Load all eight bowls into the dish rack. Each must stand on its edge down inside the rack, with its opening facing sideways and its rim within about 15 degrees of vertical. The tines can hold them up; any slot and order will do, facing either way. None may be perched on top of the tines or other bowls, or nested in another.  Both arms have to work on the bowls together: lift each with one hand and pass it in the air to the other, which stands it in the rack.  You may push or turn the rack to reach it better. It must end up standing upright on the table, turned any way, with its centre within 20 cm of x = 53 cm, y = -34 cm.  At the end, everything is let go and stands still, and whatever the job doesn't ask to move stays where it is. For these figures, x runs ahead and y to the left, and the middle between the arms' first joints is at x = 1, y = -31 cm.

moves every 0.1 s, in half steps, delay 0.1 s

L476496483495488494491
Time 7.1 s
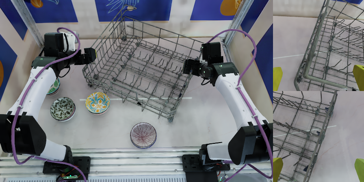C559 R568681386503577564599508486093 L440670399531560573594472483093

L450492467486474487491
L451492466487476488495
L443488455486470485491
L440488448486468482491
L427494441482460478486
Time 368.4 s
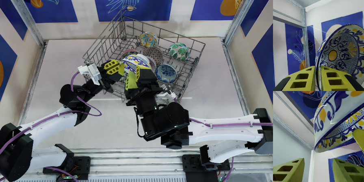C559 R497619340471482594446584499034 L487633357578452540550507413005

R513502520498500501494
R516502519
R517498512
R519496511499498503494
R520496512499498503494
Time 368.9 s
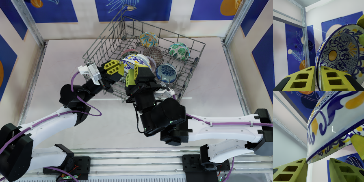C559 R497621343470483594447585498025 L487633357578452540550507413005

R523498515
R521498510
R518498504499500503479
R515500499501500502479
R513502498500500500492
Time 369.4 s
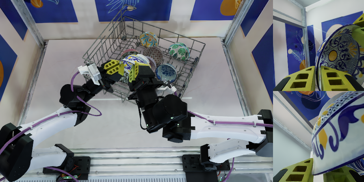C559 R498620345470483594447585498009 L487634357578452541550508414005

R512500501500502504492
R512500501500502504493
R512500501
R512500501
R512500501498502505493
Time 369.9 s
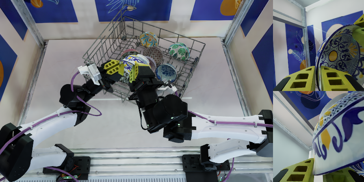C559 R498621345469483594448586498008 L487634357578452541550508414005

R510498502499502507493
R509496500499502507493
R507496501499502507493
R507496501498502505493
R507494501498502505493
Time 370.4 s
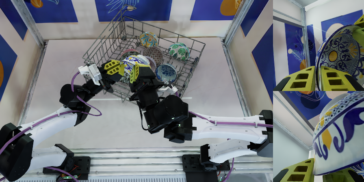C559 R499621345469483594448586498008 L488634357578453540550509414005

R507496501
R507494501
R504494500
R504494500
R504494500
R504494500
R504494500
R504494500 L500498500497498499521
R504494500 L500498500499498498521
R502494499503500501495 L505504497503500505515
R495498498504498491495 L508512498505500511500
R487502497504496487495 L508514498506500512500
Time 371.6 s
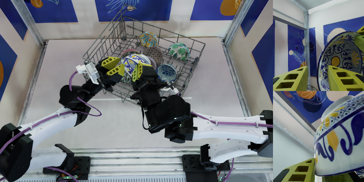C559 R501620346473483595441581498006 L486632357575449542550503414024

R486504498503496485495 L508514498505500513500
R487504497504496487495 L498516492504500512500
R487504497503496487495 L489518488503500510500
R488504499504496489495 L488518490499502507500
R490504498503498492495 L487526496497500508500
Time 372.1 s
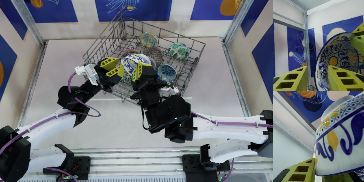C559 R501620346472483594443582498006 L485631355576449541551507414024

R493502499 L489528496495502507500
R496504500 L488530495495502507500
R496504500 L487526496494502505505
R496504500 L487526496494502505500
R498504501 L487526497494502505500
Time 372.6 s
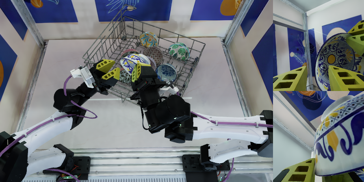C559 R500620345471482594446584499006 L482632353576449540551509415027

R498504501 L492526497491504505500
R498504501 L496526502491504505500
R498504501 L499524503491504505500
R498504501 L501524506491502505500
R498504501 L501524506490502503500
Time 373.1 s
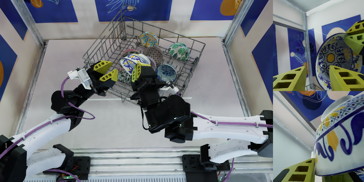C559 R500620345471482594446584499006 L481632352577449540551510415029

R498504501 L503524505490502503500
R498504501 L503524505491502505500
L502518504493502504500
L502512504495502503500
L501508502
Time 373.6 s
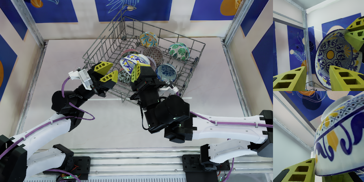C559 R500620345470483594446584499006 L481634353577452541550508414029

hold
hold
hold
hold
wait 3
R511518521502500490495 L487518488504496512500
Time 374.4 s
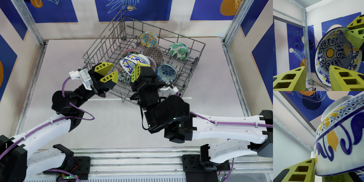C559 R500620345471482594446584499006 L481635353578453541550507414029

R521536541503500480495 L476536479508492525500
R520534539503498480495 L477534478508492525500
R524534535503494476495 L492546479513492534500
R523532533502490472495 L507568487511492544500
R530546541501492466495 L512592492510492551500
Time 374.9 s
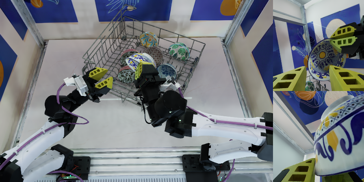C559 R503628354471485595457590501006 L476639348581459542552517416029

R529556544499492462495 L515600490510494555500
R524564539495490460495 L520606490512496559500
R523564536493488459495 L521612489512500559500
R514540520494490471495 L516586492511500544500
R517536516494490471495 L520588490510504542500
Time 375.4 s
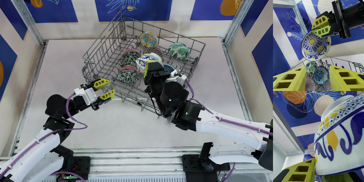C559 R509642365468495595478598497006 L478655346588483544547537420029

R521538519493492472495 L522588486513508543500
R524530517494494476495 L521570485512508537500
R528534519494496474495 L523576484513512538500
R525536519491494473495 L525584483514514540500
R525526514494496479495 L521574485513514534500
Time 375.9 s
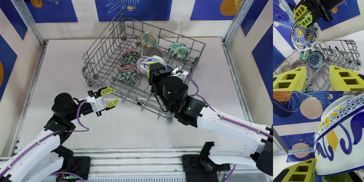C559 R512652371464508593495599490006 L480669345591501542535550421029

R526532516491496478495 L525582483512516537500
R524538517488494477495 L527588482511518539500
R523532515489496479495 L525576483511518535500
R522536518488496477495 L521580485513518534500
R516536519486494478495 L520578487515518533500
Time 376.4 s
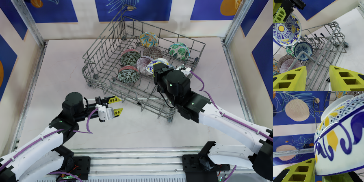C559 R516661375463521590508598480006 L484684342592520533516558420029

R515534521486496478495 L521572485514518531500
R512526519489496483495 L519566488512516528500
R506510512495496487495 L513554491512514523500
R504494512501498493495 L513546495512512519500
R504488512504500494495 L512538496510510515500
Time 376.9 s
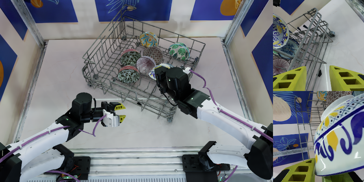C559 R519672378463536585520593469006 L487696339591534525498562422029

R504486512504500495495 L512530496511508512500
R506486512504502495495 L510526497510508511500
R506484512504502495495 L510524497507506510500
R506486512504502495495 L510526497507506510500
R506488512504502494495 L509524495507506510500
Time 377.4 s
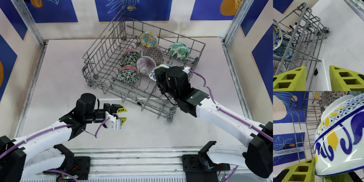C559 R519675379462540584522592467006 L488701338589539522491564423029

R507484510504504495495 L508520498506506508500
R506478508507504496495 L506516499505504506500
R505474509508504498495 L506512499505504504500
R505472509508504498495 L506508499504504503500
R505472509508504498495 L506508499
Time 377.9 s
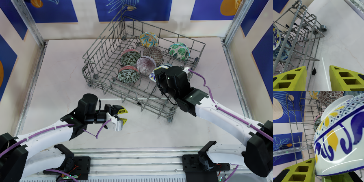C559 R519677379462542583523591465006 L488703338588541522488565424029

R505472509508504498495 L506508499
R505472509508504498495 L506504499
R505472509508504498495 L504498500
R506476508507506501495 L504494503
R505486506504504500495 L502494504
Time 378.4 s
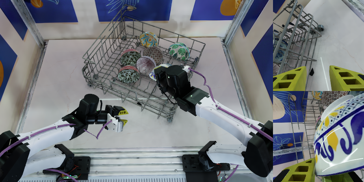C559 R519675380463540584524591467006 L489705337588543520486564425029

R504494503 L502494504
R503496501 L502494504
R500496500 L501496502
R500496500
R500496500
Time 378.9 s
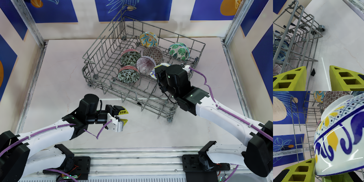C559 R520674380464540585524591468006 L489704338588542521486565425029

R500496500
R500496500
R500496500
R500496500
R500496500
hold
R500526500496502500495
R500554500493504499495
R500566500490504498495
R499584498487502496495
R497592495483500493495
R496580493485500492495
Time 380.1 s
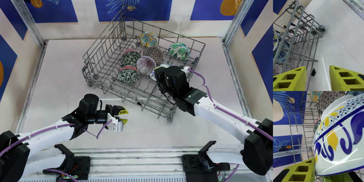C559 R520679381465542584526590466006 L489704338588542521486565426029

R495572491484498495495
R495566489484496495495
R495564489482496496495
R494566488482494496495
R495566487483494493495
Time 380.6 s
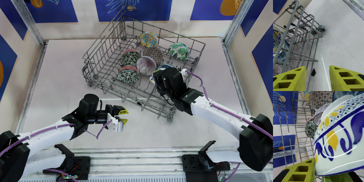C559 R519685381466547582529588462006 L489704338588542521486565426029

R496564488482494491495
R498566487481492489495
R498564487480492488495
R500556487483492488495
R499548485486494489495
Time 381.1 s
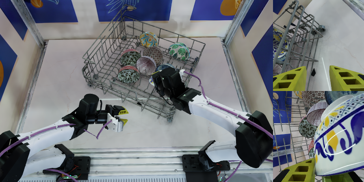C559 R519689381466551579531586459006 L489704338588542521486565426029

R498542487487494493495
R498538487487496493495
R498538487487496493495
R500538487487496493495
R499532489490496494495
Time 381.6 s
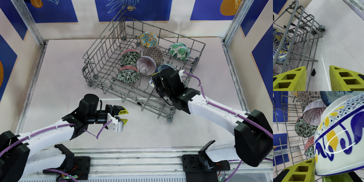C559 R519691381466553578533584457006 L489704338588542521486565426029

R500522491494496496495
R501514493
R502510495
R503510496
R503510496
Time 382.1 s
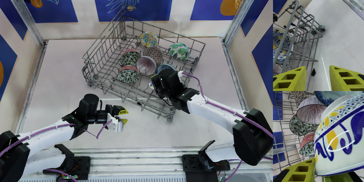C559 R518693380465556575535582455006 L489704338588542521486565426029

R503510496
R503508496
R502504499
hold
hold
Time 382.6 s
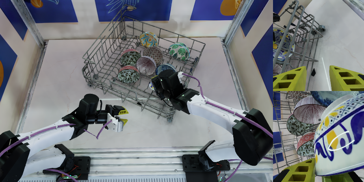C559 R519695379466557575536581454006 L489704338588542521486565426029

hold
R497516504497496495495
R496532505495494489495
R496532505495494489495
R496530505494490488495
R496522505495488485495
R494522505495488482495
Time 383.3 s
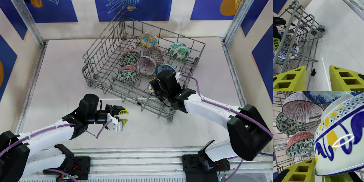C559 R518701379467562571543577453006 L489704338588542521486565426029

R493516504496488484495
R493506508496490488495
R492496511496492493495
R493498513494494492495
R493502513490494489495
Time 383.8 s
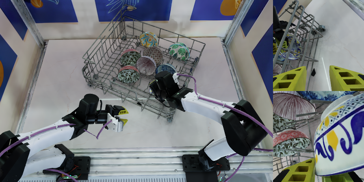C559 R518706379469567567553571453006 L489704338588542521486565426029

R494500510491494491495
R496496506493496495495
R497494504496496497495
R497492504
R497492504
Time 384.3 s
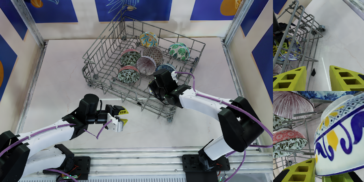C559 R517708380470571564557567453006 L489704338588542521486565426029

R497492504
R497492504
R497494504
R499496503
R499496503
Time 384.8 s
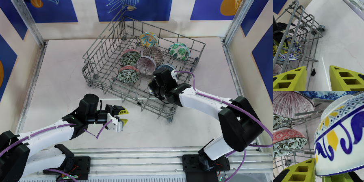C559 R517707380469572562558566452006 L489704338588542521486565426029

R499496503
R499496503
R499496503
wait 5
R499498503
R499500503500496500495
R498500501500496500514
R498500501500496500513
R497502499500498500510
R500508496
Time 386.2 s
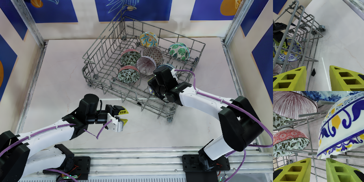C559 R517706382469571563558567454018 L489704338588542521486565426029

R501512493
R501512493
R502508486
R502504481
R503498474
R505492466
R510474453
R517458442
R528428436496504497500
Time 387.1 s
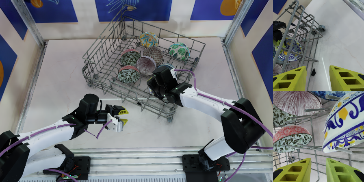C559 R516703379466570563558568456018 L489704338588542521486565426029

R536406434494506496500
R531428451493506495500
R526458467495508494500
R523502475491508491500
R522518477491508491500
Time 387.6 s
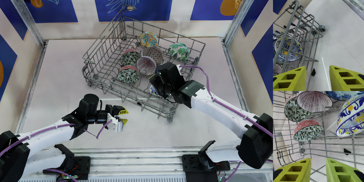C559 R517688372464568564558570458018 L489704338588542521486565426029

R519512484493506495500
R516508487495506496500
R514506488496506497500
R509502491
R506498495
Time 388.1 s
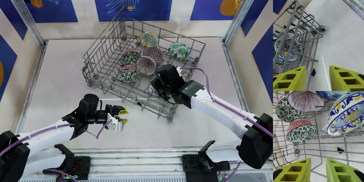C559 R519689371468571562559567454018 L489704338588542521486565426029

R505500497
R502504499
R502504499
R500504500
R500504500
R500504500
hold
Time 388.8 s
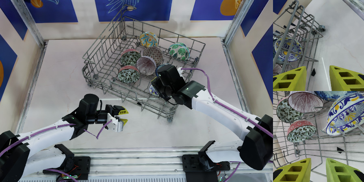C559 R520689370469571563558567453018 L489704338588542521486565426029

hold
hold
hold
R498472501506494486515 L486476507508490503510
R498444501511490472515 L469450514518482504510
R500414500516486461521 L455428518523474506516
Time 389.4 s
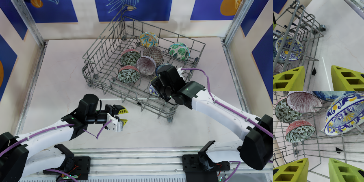C559 R520689369470572563560565453028 L488702338588542523488567427036

R503400501519484454514 L448426522522470509511
R515414495518484446520 L439436526518466513516
R523430488512484440513 L434448529515464517511
R530430485513484437508 L431450533514464518507
R534426483513484437500 L431448533515464517500
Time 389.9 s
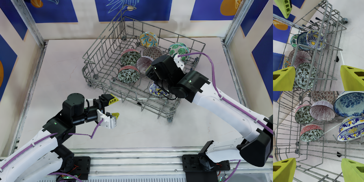C559 R519668368479568570577556469058 L479684341582535545499580440059

R541422479514484435500 L431446533515462517500
R545422477514484435500 L430444529516462514500
R537452484507490447500 L448464522511472512500
R528484493502494461500 L466486517505482509500
R520508499497498472500 L483502511499490507500
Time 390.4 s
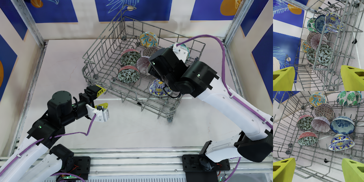C559 R524651364490565575591536481059 L469672345570533564505587450060

R510512502496498479500 L489504510498494505500
R504506503499498485500 L493500508499496503500
R500504504499498489500 L496496509
R498500505501500493500 L497496508
R497496504 L500496504
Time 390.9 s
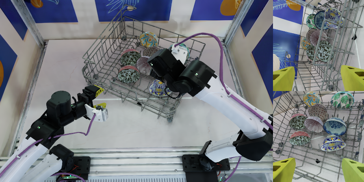C559 R526653364496567574594527481059 L467672346567535565504586450060

R498492501 L500498504
R500494500
hold
hold
hold
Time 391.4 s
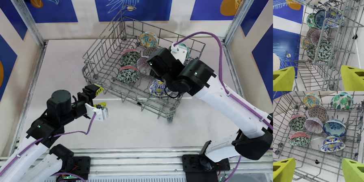C559 R526652365497566575595526481059 L467672346567535566504586450060

hold
hold
hold
hold
hold
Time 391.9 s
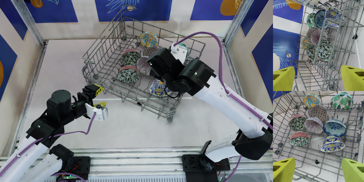C559 R526652365497566575595526481059 L467672346567535566504586450060

hold
hold
hold
hold
hold
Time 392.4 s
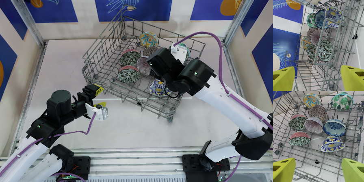C559 R526652365497566575595526481059 L467672346567535566504586450060

done
